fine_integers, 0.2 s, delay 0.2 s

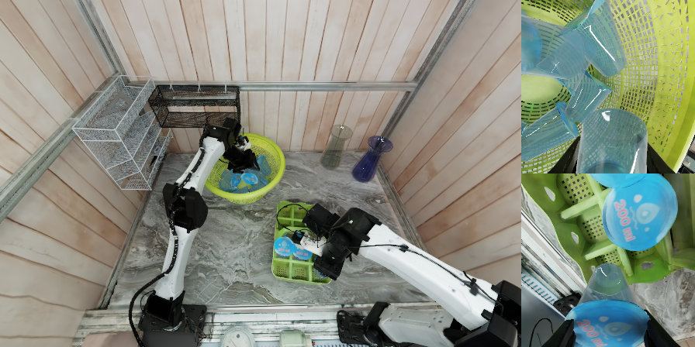R 148 -158 142, -2 -2 -100, 88 -47 -1, 57. L 494 93 157, 12 -53 -84, -8 -85 53, 48. Camera -51 28 799, 63 4 -77, 6 -100 0
14806,-15754,14210,26849,16181,-398,5658,49379,9342,15681,25734,-591,1872,4822

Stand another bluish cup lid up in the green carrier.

14719,-15828,12544,26811,16240,-73,1547,49380,9342,15668,25739,-596,1861,589
